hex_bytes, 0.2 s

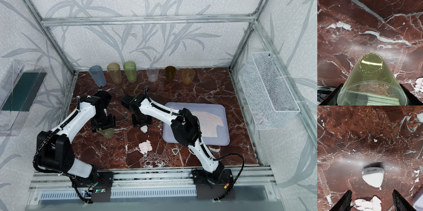R -97 899 407, -1 100 0, 98 1 20, 58. L -285 854 361, -1 100 -8, 97 3 26, 72. Camera 963, -1 86 51, 100 1 0

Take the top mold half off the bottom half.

7F37F887E7F77F87EC6087FB8008098007F9809740
